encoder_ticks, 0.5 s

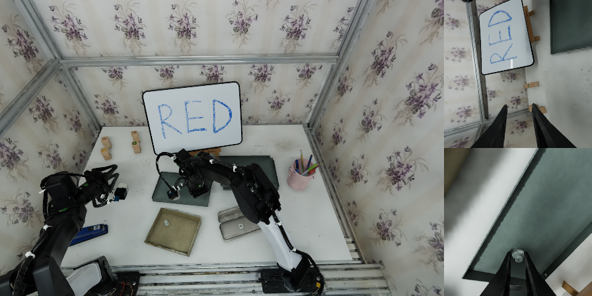R joints 44 130 101 -52 0 -71, 328 30 27, 13 13 -98, 88 43 17, 18. L joints 21 61 28 10 45 105, 326 307 191, 87 -41 -27, -26 10 -96, 34. Camera -146 -66 863, 65 -2 -76, -2 -100 0
2548,3523,3196,1453,2047,1240,18,2286,2745,2364,2164,2561,3245,34

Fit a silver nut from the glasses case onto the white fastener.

2554,3680,3452,1171,2067,1234,6,2286,2745,2364,2164,2561,3245,34
